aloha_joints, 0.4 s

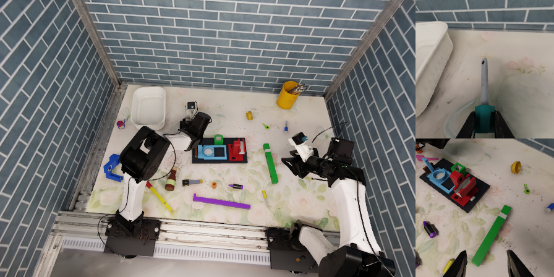R joints -13 60 47 -45 -37 -44, 267 -261 182, 55 50 -67, 67 -74 -1, 45. L joints -31 120 68 10 -41 -23, 486 149 66, 82 28 -50, 26 -96 -12, 21. Camera -107 35 911, 51 2 -86, 7 -100 2
[-0.536, 2.088, 1.183, 0.182, -0.722, -0.394, 0.23, -0.219, 1.048, 0.823, -0.786, -0.654, -0.759, 0.49]

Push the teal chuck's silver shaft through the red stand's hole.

[-0.577, 1.869, 0.947, 0.533, -0.598, 0.052, 0.12, -0.219, 1.047, 0.823, -0.786, -0.654, -0.759, 0.49]
